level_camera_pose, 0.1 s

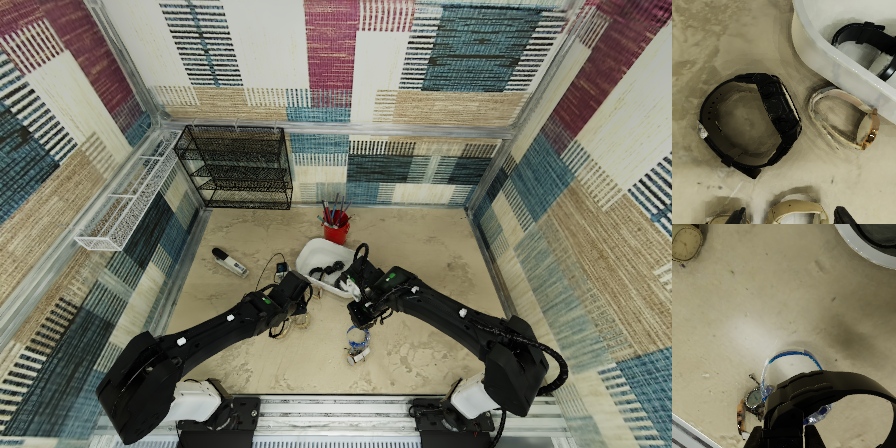R 77 775 280, -25 97 4, 82 19 54, 22. L -116 806 341, 8 86 51, 98 -16 11, 43. Camera 894, 1 78 62, 100 -2 0
R519694320475597504582519554022 L471701335508586551598484511043

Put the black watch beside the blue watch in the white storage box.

R518690343479595523597517518000 L471698336507582557597481516042
